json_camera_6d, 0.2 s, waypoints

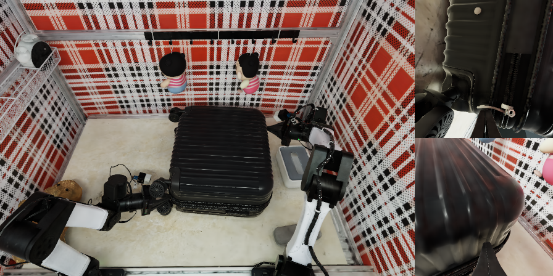R 255 -37 961, -80 -16 58, 46 -79 41, 0. L -148 217 852, 90 -2 43, 29 -72 -63, 0. Camera 885, -1 -64 -77
{"right": {"position": [0.255, -0.037, 0.961], "rotation": [-0.390, -0.597, -0.701, 0.460, -0.786, 0.413], "gripper": 0.000}, "left": {"position": [-0.148, 0.217, 0.852], "rotation": [-0.325, -0.693, 0.643, 0.286, -0.720, -0.632], "gripper": 0.000}}

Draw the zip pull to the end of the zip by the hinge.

{"right": {"position": [0.255, -0.037, 0.960], "rotation": [-0.389, -0.601, -0.699, 0.462, -0.783, 0.416], "gripper": 0.000}, "left": {"position": [-0.147, 0.207, 0.852], "rotation": [-0.155, -0.753, 0.640, 0.220, -0.658, -0.720], "gripper": 0.000}}
